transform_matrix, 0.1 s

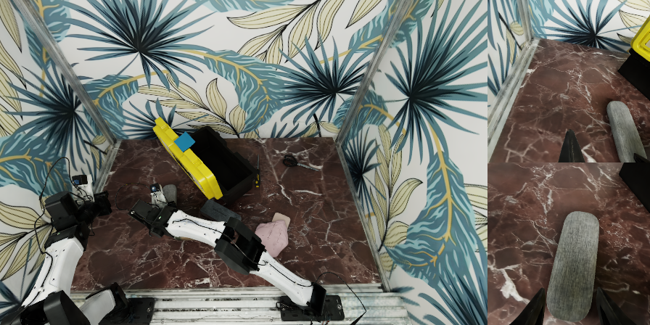R 333 215 74, 68 21 -71, 31 -95 1, 51. L 334 393 184, 87 0 -49, 8 -98 15, 0. Camera -86 -82 925, 60 -1 -80, -1 -100 0
right matrix: 0.669 0.309 0.676 0.333 0.225 -0.951 0.212 0.215 0.709 0.010 -0.705 0.074; gripper: 0.051
left matrix: 0.484 0.084 0.871 0.334 0.174 -0.985 -0.001 0.393 0.858 0.152 -0.491 0.184; gripper: 0.000

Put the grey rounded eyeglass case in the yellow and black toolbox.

right matrix: 0.679 0.284 0.678 0.336 0.149 -0.956 0.251 0.215 0.719 -0.069 -0.691 0.095; gripper: 0.052
left matrix: 0.497 0.138 0.857 0.323 0.141 -0.987 0.077 0.404 0.856 0.082 -0.510 0.175
